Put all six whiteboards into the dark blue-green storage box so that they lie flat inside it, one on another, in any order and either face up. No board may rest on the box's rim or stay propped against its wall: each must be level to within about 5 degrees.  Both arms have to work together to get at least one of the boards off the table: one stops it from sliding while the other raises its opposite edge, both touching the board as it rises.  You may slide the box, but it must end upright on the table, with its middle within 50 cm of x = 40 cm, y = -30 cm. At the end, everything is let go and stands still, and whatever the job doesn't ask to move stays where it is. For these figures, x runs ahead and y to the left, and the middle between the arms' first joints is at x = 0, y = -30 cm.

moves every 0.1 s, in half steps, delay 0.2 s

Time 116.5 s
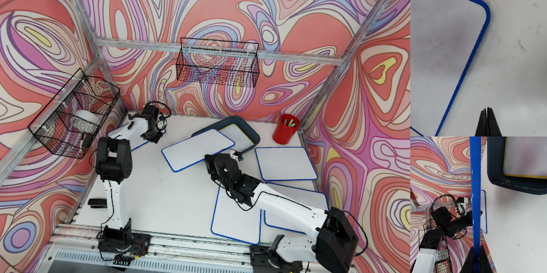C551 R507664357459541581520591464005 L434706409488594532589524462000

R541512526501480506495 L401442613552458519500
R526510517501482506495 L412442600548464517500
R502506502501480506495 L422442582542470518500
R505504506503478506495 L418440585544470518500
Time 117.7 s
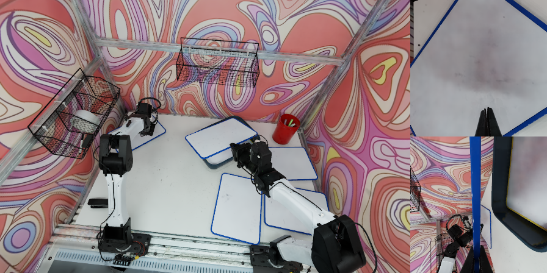C551 R534665373457532584516595472005 L418709427472584546594533496000

R519528530503476508495 L386442582550462519500
R522528536503474510495 L380442587550460519500
R525528546505478510495 L378446581546466519500
R513524551509478509495 L381444576540472518500
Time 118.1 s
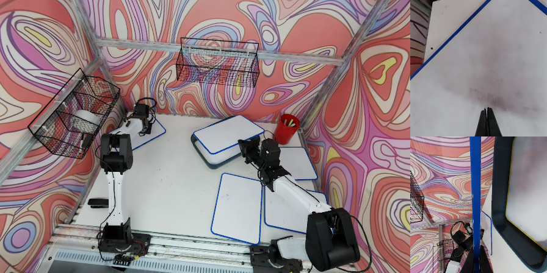C551 R544667380458530585514595473005 L410713433466580549594534509000

R490506535511476509495 L389442572536476518500
R478488518511476509495 L393442571534480519500
R472476505511476507495 L402440564532484517500
R472474503509478507495 L409444556528486517500
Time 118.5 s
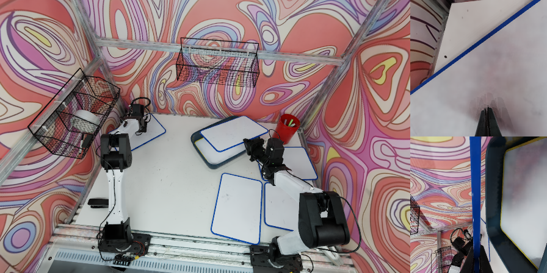C551 R551674386457530585513595473005 L401716439462577551592534518000

R476482502507482505495 L417442551526486517500
R478488502505484506495 L419442551526488517500
R482496500502484504495 L420444546524488518500
R484502498498488504495 L418448543522488516500
